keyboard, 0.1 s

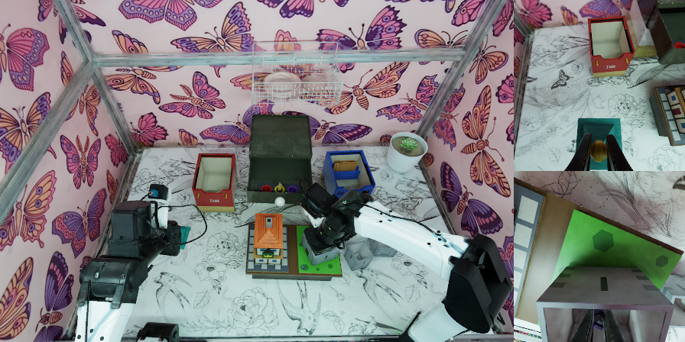R 164 778 375, -7 98 17, 94 0 35, 11. L -214 632 354, 9 66 74, 99 1 -12, 13. Camera 906, -1 77 64, 100 1 0

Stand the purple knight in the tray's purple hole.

R> d2 r7 s1 x11 L> x6
